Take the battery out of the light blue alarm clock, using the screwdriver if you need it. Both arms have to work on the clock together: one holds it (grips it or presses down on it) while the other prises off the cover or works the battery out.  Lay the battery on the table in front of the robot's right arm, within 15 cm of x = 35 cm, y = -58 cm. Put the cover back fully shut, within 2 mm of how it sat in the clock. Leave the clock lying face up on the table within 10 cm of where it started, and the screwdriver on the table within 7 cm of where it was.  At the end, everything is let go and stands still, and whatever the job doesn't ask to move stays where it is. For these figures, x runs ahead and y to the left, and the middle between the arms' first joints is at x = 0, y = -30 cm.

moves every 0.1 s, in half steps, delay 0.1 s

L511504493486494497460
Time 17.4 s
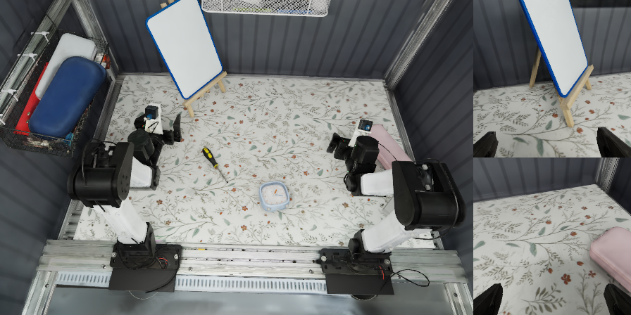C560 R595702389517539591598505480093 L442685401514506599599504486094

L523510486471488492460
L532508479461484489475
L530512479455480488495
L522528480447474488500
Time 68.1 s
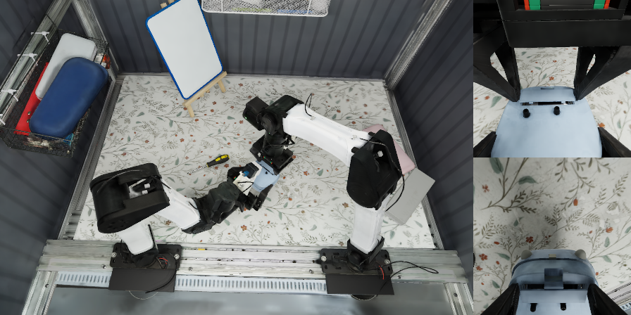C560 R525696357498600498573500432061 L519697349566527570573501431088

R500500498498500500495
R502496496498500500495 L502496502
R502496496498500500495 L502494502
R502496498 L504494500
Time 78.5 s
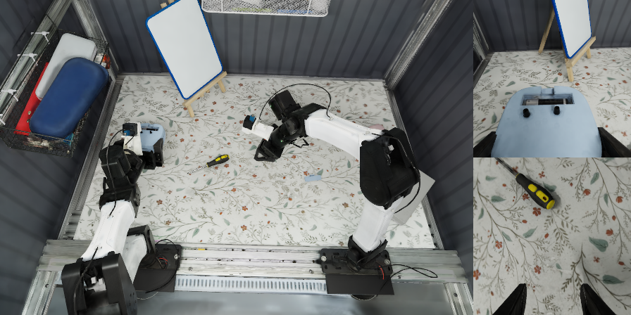C560 R516700372449586506534514593048 L432684375510531595599499490088

R399488497510440525500 L509470507506506501490
R399488495510440525500 L506474505506504501490
R399490493508440525500 L504486502
R399488491508438525500 L504496498
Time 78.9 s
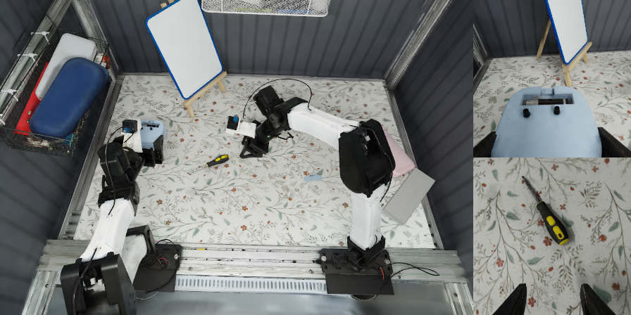C560 R501702375441580494504510599048 L433680376512528595599500488088

R407490488506442526500
R432490482504454520500
R444490477502460518500
R448490478499464516500
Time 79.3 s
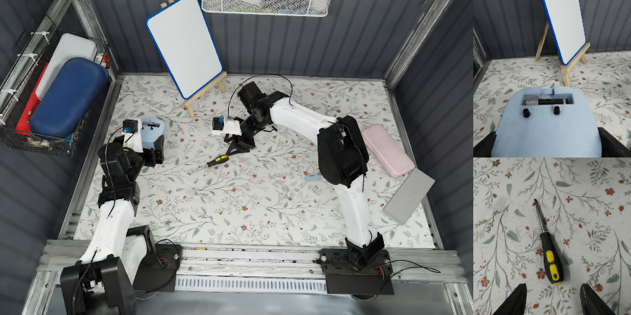C560 R491703377437576484481505598048 L434680376512528595599500487088

R446490480499466516500
R452494478499470512500
R468494473495478508500
R474496474495482508500
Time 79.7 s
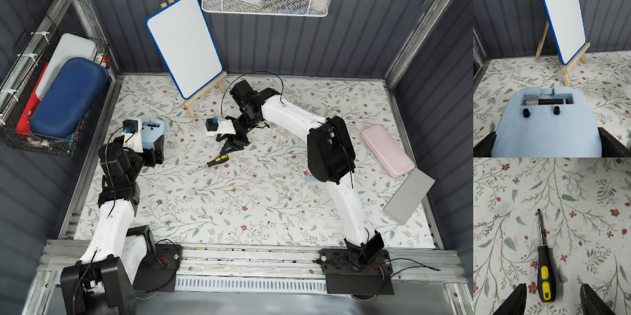C560 R486703378436574479470501595048 L434680375512528595599500487088

R478498476495486508500
R476504480495486508500
R474506480495488508500
R470506482495488508500
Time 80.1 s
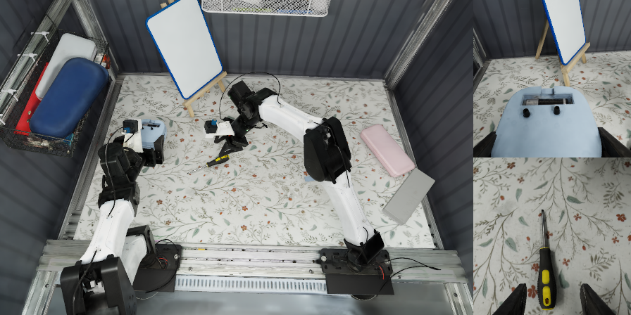C560 R485705377437574476465501594048 L434680375512528595599500487088

R472502480495488508500
R474494482497490508500
R480490480497492508500
R482488479495494508500
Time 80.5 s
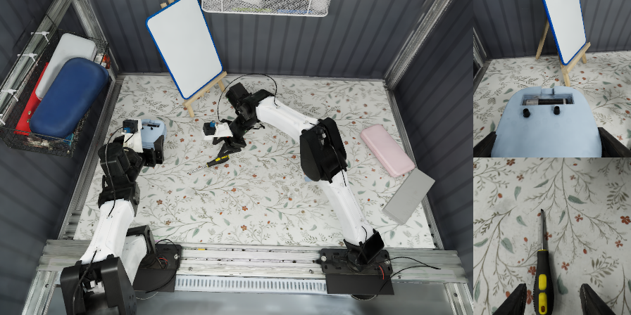C560 R483707377437574474463501593048 L433680376512528595599500487088

R482488479495494508500
R482488479495494508500
R485490483497494506500
R489492489496496504500
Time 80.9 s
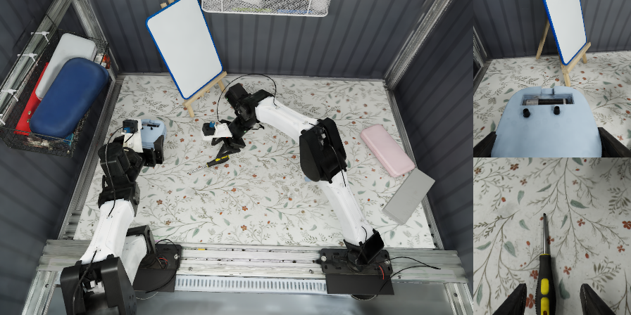C560 R482706376436572472461501592048 L433680376512528595599500487088

R496494496
hold
hold
R502504502
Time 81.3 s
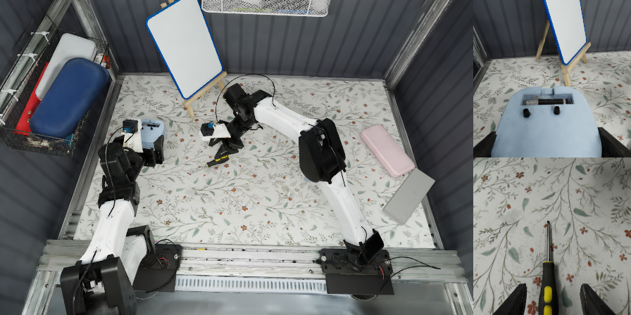C560 R481705375435570471460501592048 L433680376512528595599500487088

R502506502
R502506502
R502504502
hold
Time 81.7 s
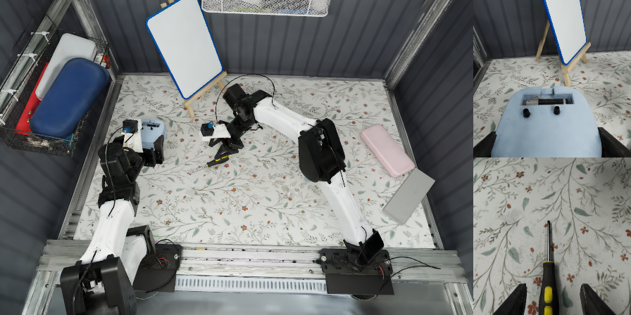C560 R481705374435570470460502592048 L433680376512528595599500487088

hold
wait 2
R492514497502500500495
R483528491502500500495
R475542484502500500495
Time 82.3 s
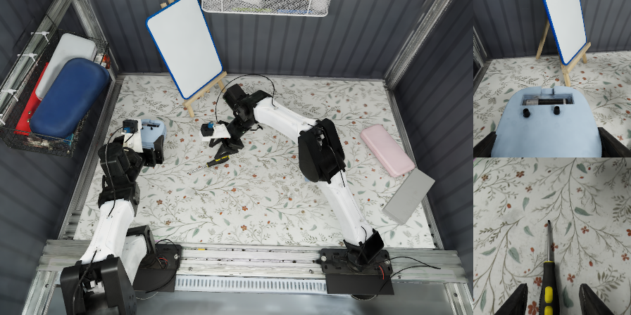C560 R481706374435570470460502591045 L433680376512528595599500487088

R472554478500500498495
R476546480
R479544488
R483540491
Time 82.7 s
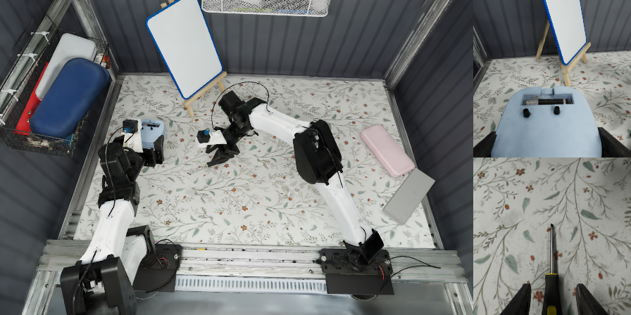C560 R477711371435570469458502591040 L433680376512528595599500487088

R487538493
R491540493
R493540493
R496538494
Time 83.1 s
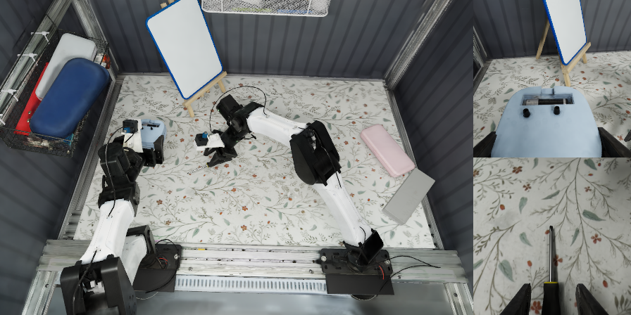C560 R476714371435569470459501591040 L433680376512528595599500487088

R497538494
R498538496
R499536494
R499532494
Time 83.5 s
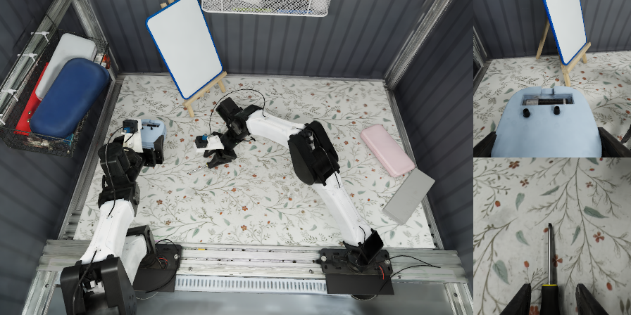C560 R475717371435569470459501591040 L433680376512528595599500487088

R501526494
R499520494
R499520494
R499520494
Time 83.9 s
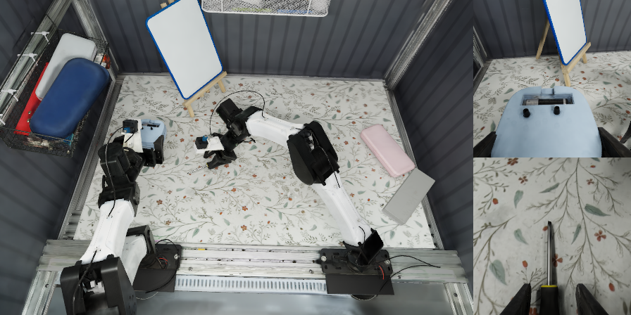C560 R475718371434569470459501591040 L433680376512528595599500487088

R501520494
R501518494
R502514496
R500506500
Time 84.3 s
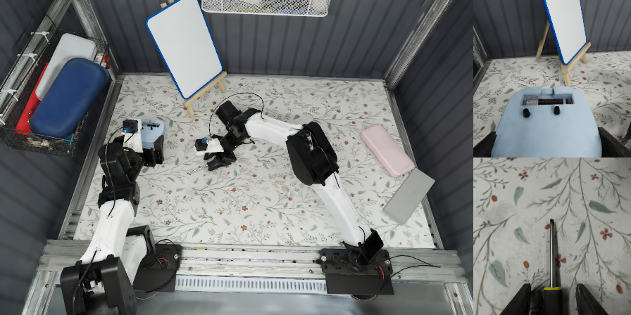C560 R475720370436570470459502591040 L433680376512528595599500487088

hold
hold
hold
hold
R500498500500498500461
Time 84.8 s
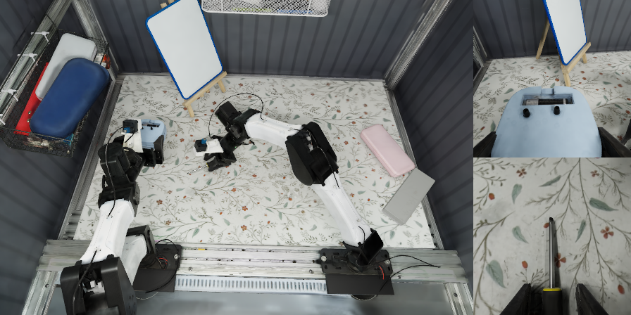C560 R475720370436571471460502592040 L433680376512528595599500487088

R500498500500498500461
R500498500502498500483
R500498502502498500483
R500498502502498500483
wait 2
